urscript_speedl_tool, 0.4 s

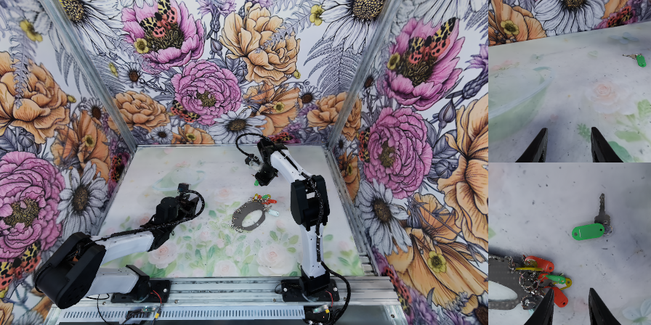R 87 796 562, -11 98 15, 63 -4 78, 33. L -226 780 464, 29 41 86, 95 0 -32, 40. Camera 885, 0 76 65, 100 0 0

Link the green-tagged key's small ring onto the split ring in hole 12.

speedl(in_tool([0.016, 0.034, 0.011, 0.06, 0.14, -0.43]), a=5) # right
rq_move(160) # right
speedl(in_tool([-0.007, 0.123, -0.005, -0.17, -0.11, 0.10]), a=5) # left
rq_move(145) # left
